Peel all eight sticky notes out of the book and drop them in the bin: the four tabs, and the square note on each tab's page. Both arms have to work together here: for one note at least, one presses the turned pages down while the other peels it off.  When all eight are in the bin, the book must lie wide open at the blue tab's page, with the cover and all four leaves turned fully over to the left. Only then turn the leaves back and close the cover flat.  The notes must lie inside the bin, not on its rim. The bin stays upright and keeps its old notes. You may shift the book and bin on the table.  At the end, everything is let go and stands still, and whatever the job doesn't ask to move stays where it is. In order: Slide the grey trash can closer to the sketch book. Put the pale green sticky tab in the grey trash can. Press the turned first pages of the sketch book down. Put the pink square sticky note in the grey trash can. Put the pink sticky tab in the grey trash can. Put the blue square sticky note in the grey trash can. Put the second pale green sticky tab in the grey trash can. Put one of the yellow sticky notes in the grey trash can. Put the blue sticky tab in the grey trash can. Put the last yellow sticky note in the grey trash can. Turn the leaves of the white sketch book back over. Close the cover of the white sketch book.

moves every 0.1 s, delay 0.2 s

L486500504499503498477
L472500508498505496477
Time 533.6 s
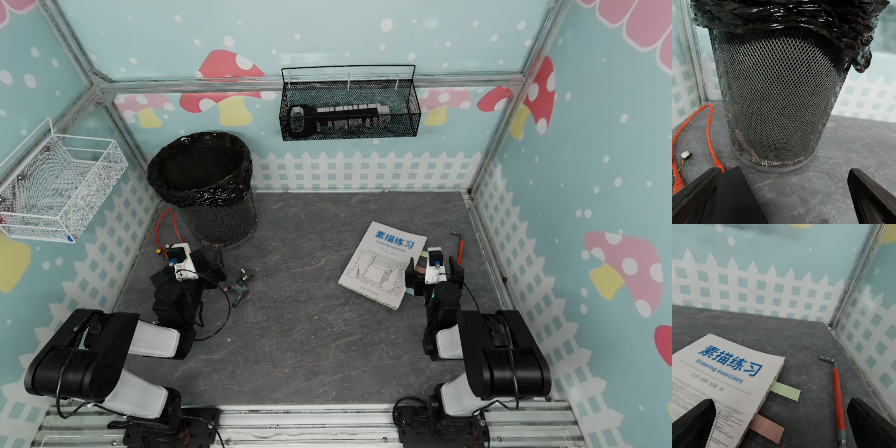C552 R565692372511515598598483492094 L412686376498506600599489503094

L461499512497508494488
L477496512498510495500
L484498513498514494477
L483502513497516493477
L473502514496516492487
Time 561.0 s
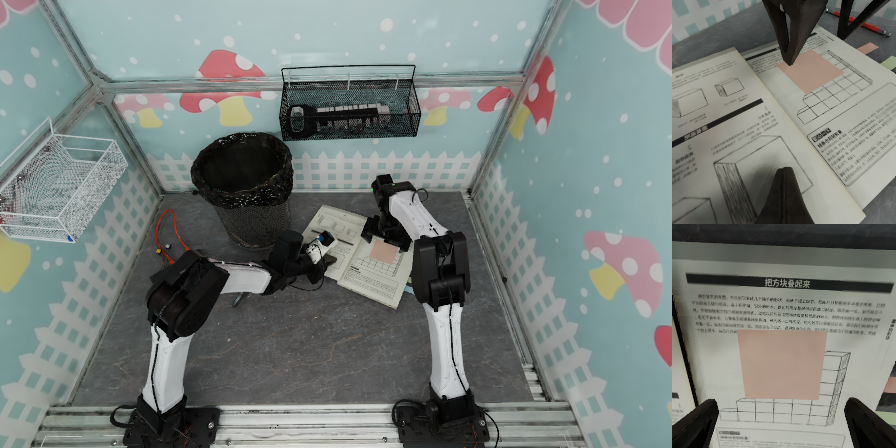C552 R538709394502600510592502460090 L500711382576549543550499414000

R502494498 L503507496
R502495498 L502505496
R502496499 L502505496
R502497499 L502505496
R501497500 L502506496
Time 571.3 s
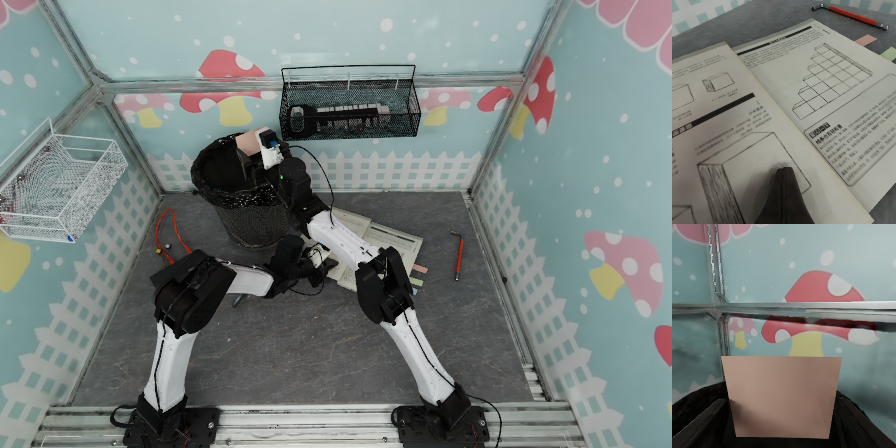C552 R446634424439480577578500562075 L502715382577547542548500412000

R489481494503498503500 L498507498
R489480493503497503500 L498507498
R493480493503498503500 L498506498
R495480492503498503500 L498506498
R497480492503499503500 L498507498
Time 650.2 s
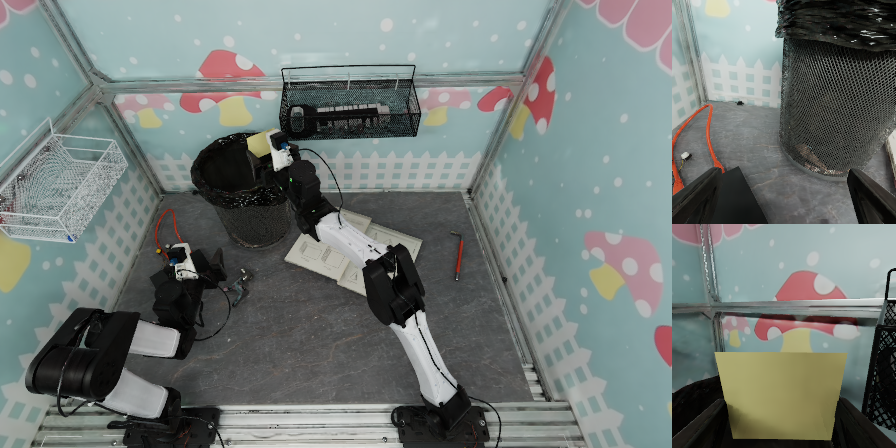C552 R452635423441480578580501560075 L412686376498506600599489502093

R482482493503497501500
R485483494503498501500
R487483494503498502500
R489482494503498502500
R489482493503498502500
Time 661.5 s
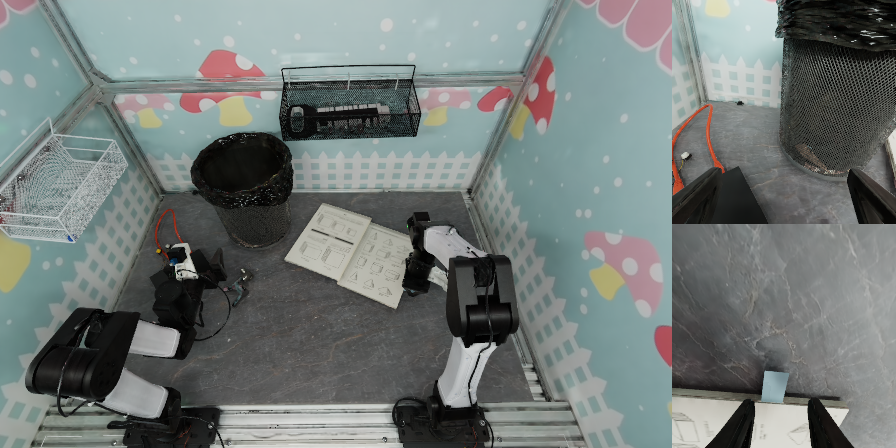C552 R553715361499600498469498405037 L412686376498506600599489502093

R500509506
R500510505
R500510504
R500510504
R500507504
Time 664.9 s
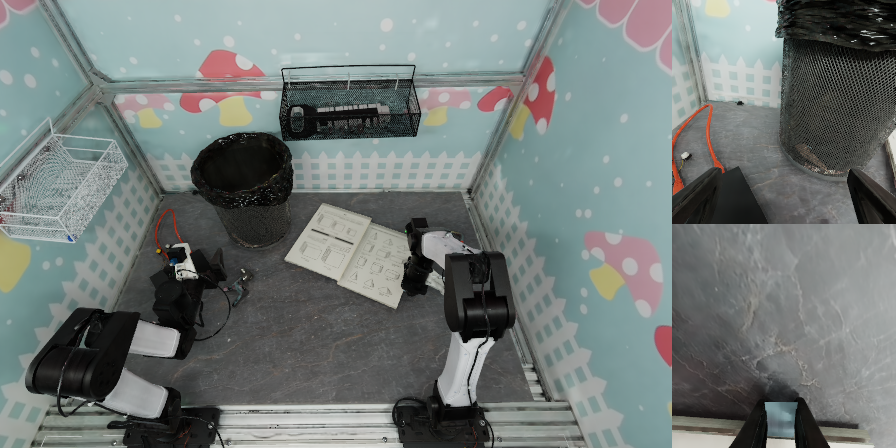C552 R553721362499600500468500405018 L412686376498506600599489502093

R499480502
R498478502
R496469504505500499500
R494461505507500498500
R488453509513498495500
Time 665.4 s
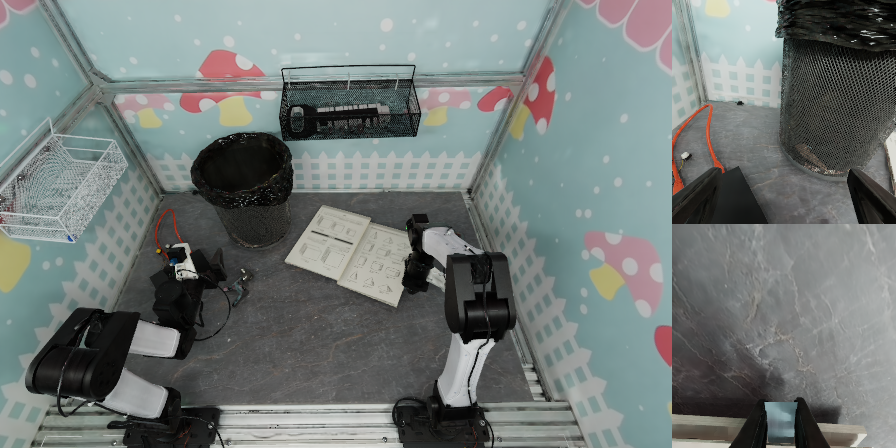C552 R553716362500600499468499405018 L412686376498506600599489502093

R483449513518496493500
R479454517521492492500
R480459521521489492500
R479465526522487493500
R478467530523485493500
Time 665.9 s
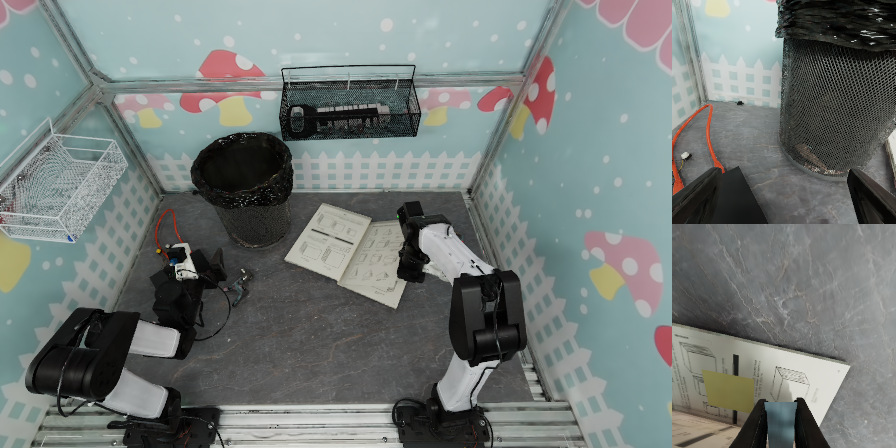C552 R548701365506599515474516405018 L412686376498506600599489502093

R474467534525483494500
R471467536526482496500
R467469538526481497500
R465472538525481497500
R462476539525480498500
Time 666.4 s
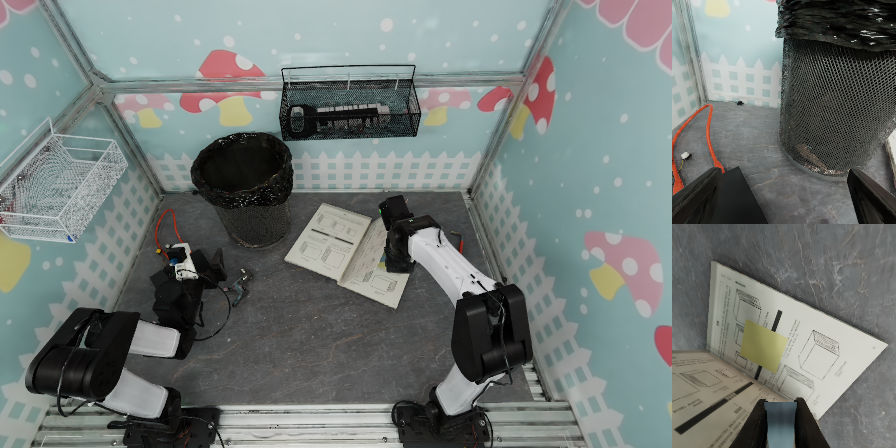C552 R539691372508592538494539408018 L412686376498506600599489502093

R460478539525480499500
R471484530520486500500
R469486530520486500500
R465487531521484501500
R470490527518487501500
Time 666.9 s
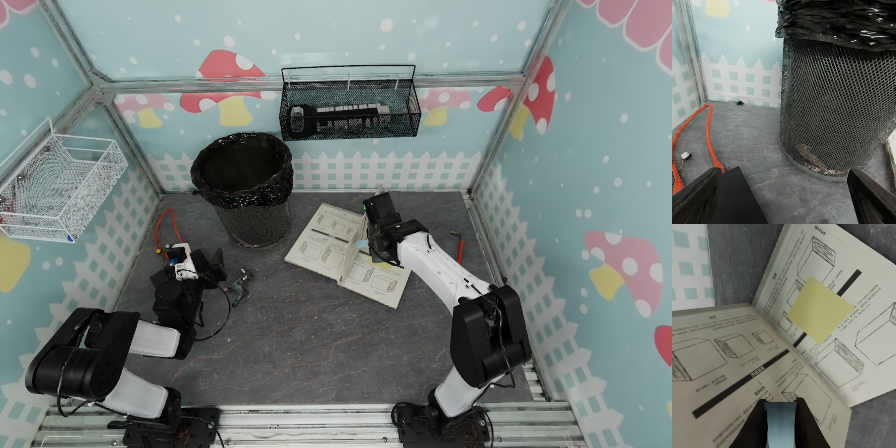C552 R528685382499582558512557419018 L412686376498506600599489502093

R467488528519486501500
R464487529520485501500
R463480527523485497500
R464473525525485493500
R468466523527487490500
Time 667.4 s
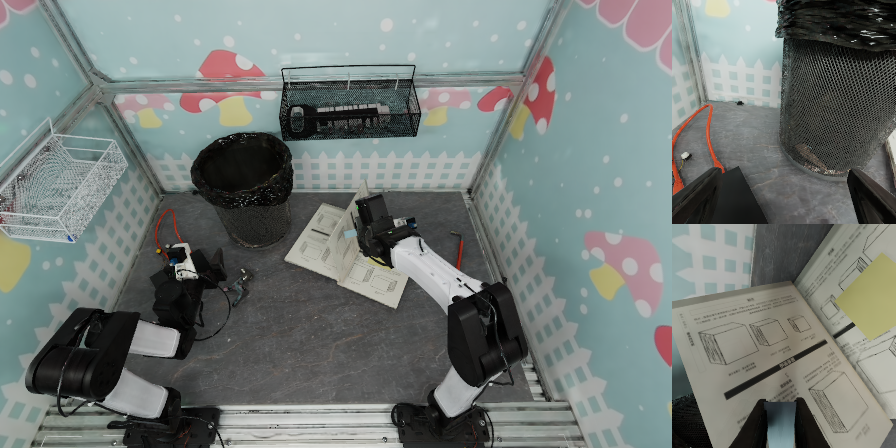C552 R518681390489568572524572435018 L412686376498506600599489502093

R473462524528489489500
R476462523528491488500
R477462522528491487500
R476462521528491486500
R475460520529491486500
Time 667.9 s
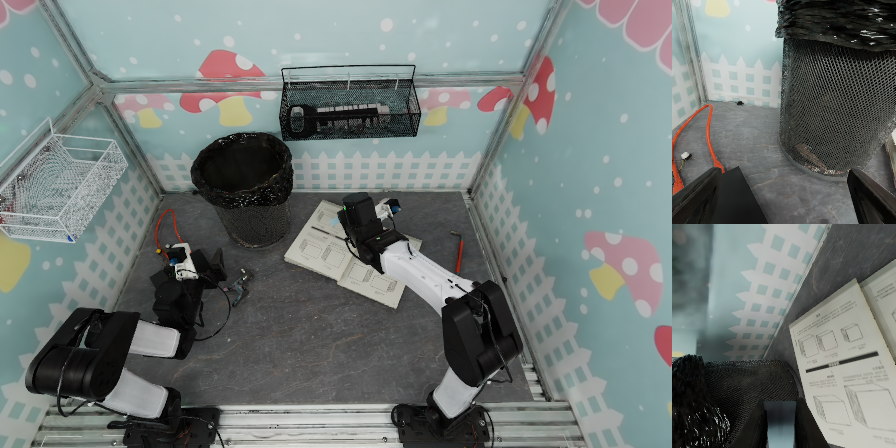C552 R508671396484549586542582461018 L412686376498506600599489502093

R475458520529491487500
R475455519530491487500
R474452519530491488500
R473449518531491488500
R472445517532490489500
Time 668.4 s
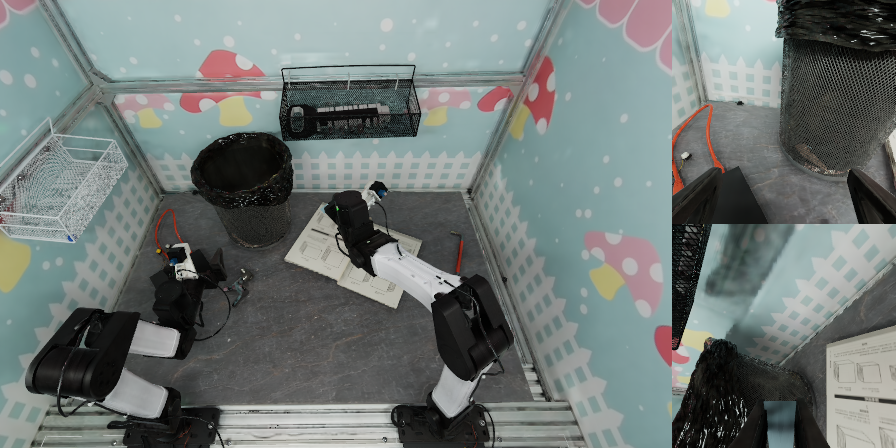C552 R501661402480529594560579488018 L412686376498506600599489502093

R471441516532489490500
R470440514532489490500
R469441513532488489500
R469444511532488489500
R469447509532488489500
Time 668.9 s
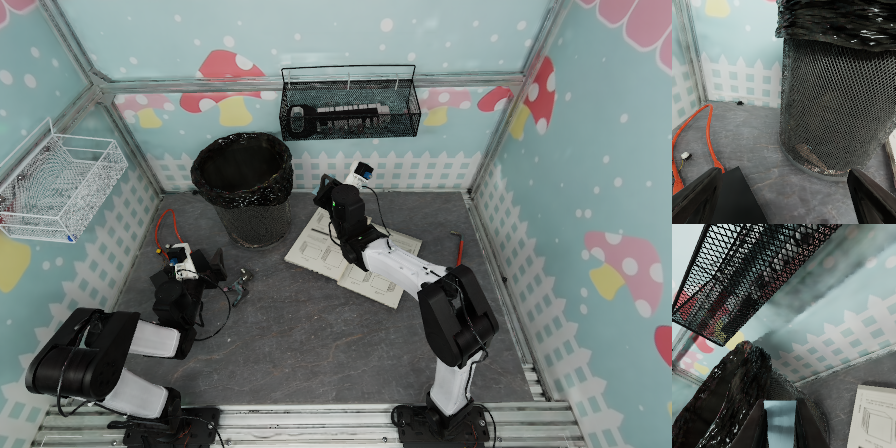C552 R494649409474506596572568515018 L412686376498506600599489502093

R469451508532488488500
R470453506532488488500
R467456505532488488500
R466459504531488488500
R461465503527490489500
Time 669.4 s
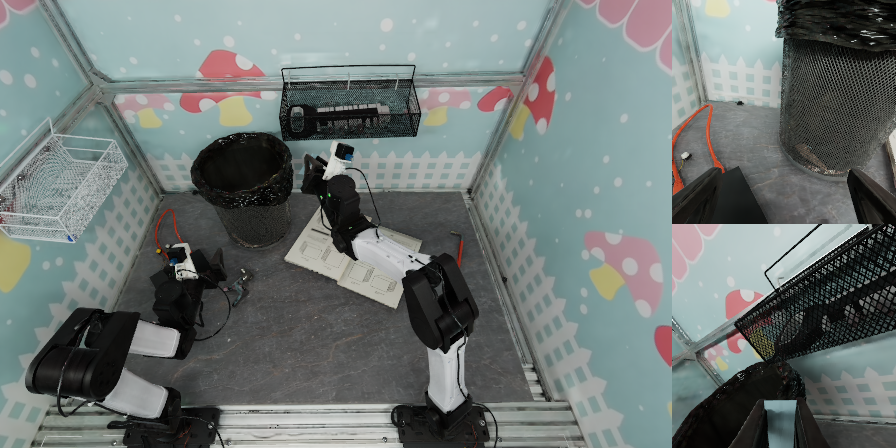C552 R483636415460484590577547542018 L412686376498506600599489502093

R456471502522492489500
R453476502518494490500
R461483498514495492500
R458494497511495491500
R457502500509496490500
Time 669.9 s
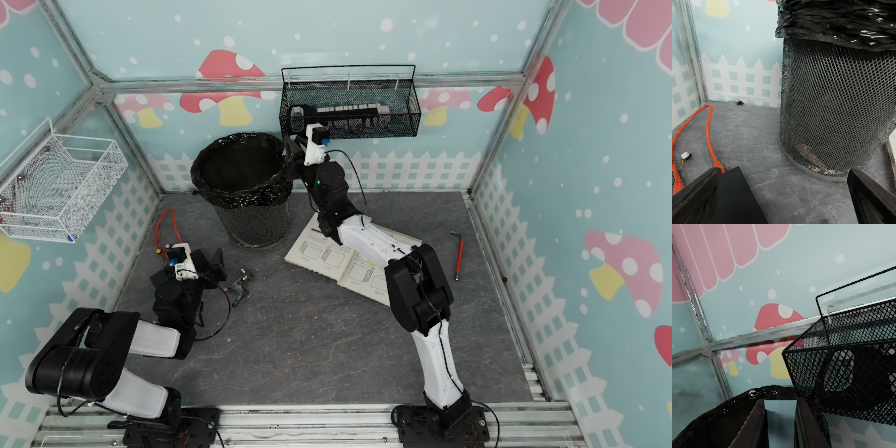C552 R470626420450470581578525557018 L412686376498506600599489502093

R453505503509496490500
R460507500508496492500
R464508499507497493500
R469505499507497494500
R472501499507497495500
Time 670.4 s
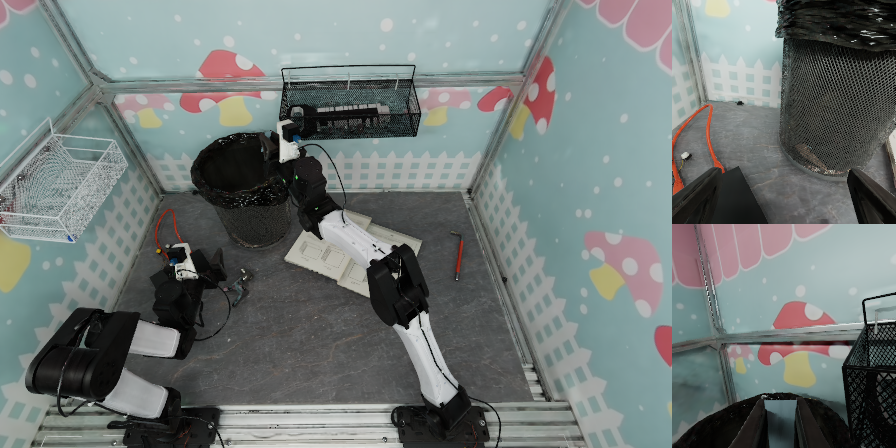C552 R457625421445469578578514561018 L412686376498506600599489502093

R475501498507497495500
R477503497506497496500
R479504497505497497500
R480505497505497497500
R481505496504497497500
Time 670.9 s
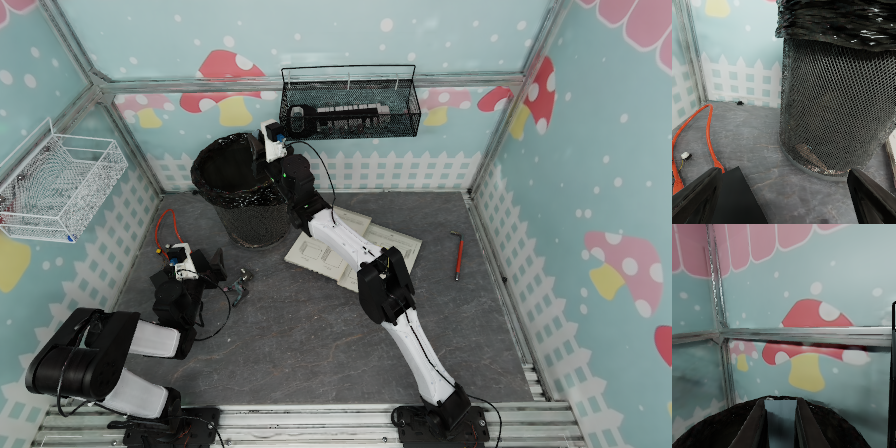C552 R449625423442470576578506562018 L412686376498506600599489502093

R481504496505497498500
R482503496505497498500
R484503495505497499500
R487504495504497499500
R490504495503497499500
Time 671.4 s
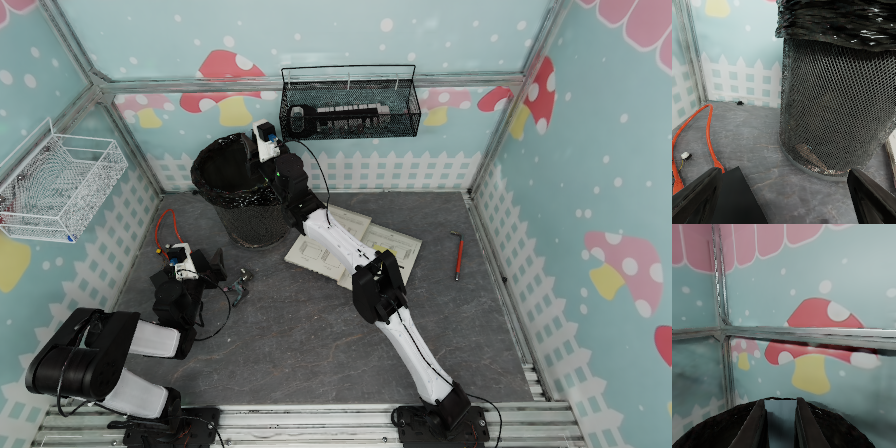C552 R445626423441470575578502562018 L412686376498506600599489502093

R491502495504497500500
R491501495504497501500
R492499495504497501500
R493499495504497501500
R495498495503498501500
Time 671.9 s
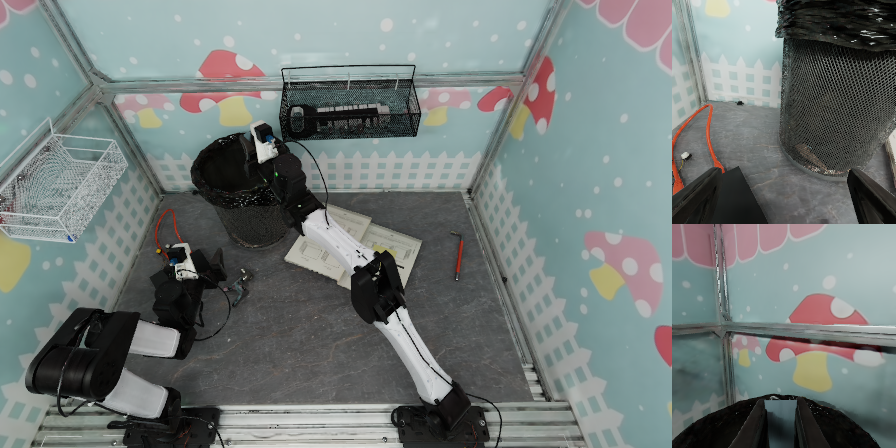C552 R444627423440472575578501562018 L412686376498506600599489502093

R498495496503499502500
R500495498
R501498500
hold
R501501502
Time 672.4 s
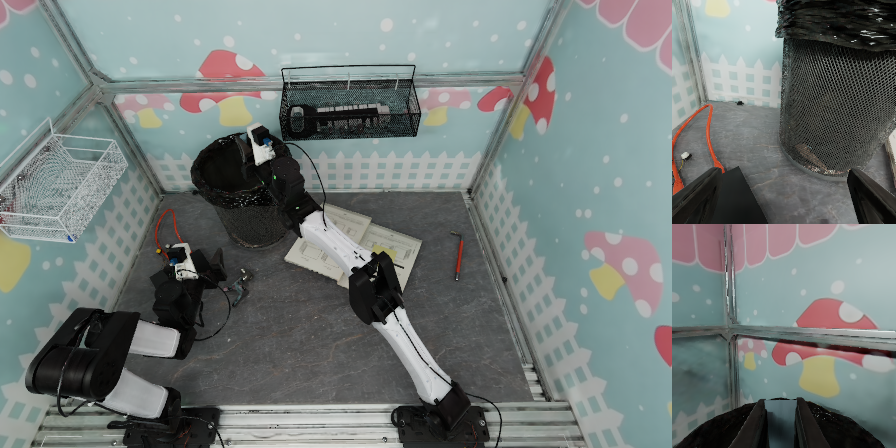C552 R442627422439468572576500565018 L412686376498506600599489502093

R501502502
R501502502
R501501501
hold
hold
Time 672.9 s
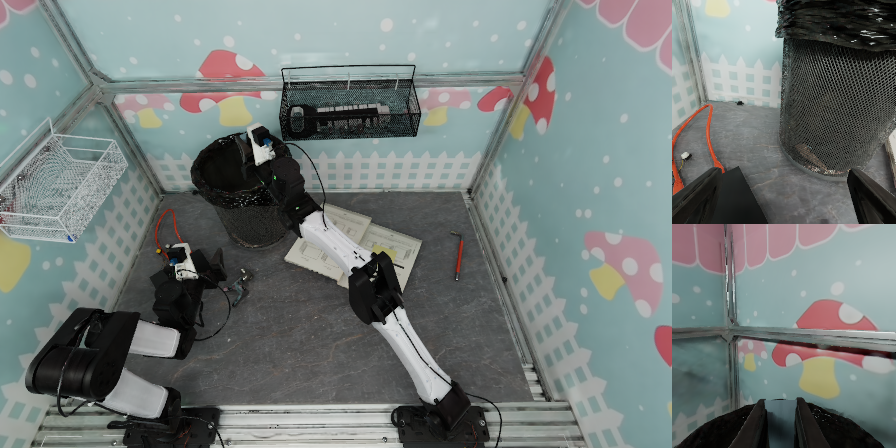C552 R442627422439468572576500565018 L412686376498506600599489502093

hold
hold
hold
R500501501499500499517
R500501501499500499517
R500501501500500499511
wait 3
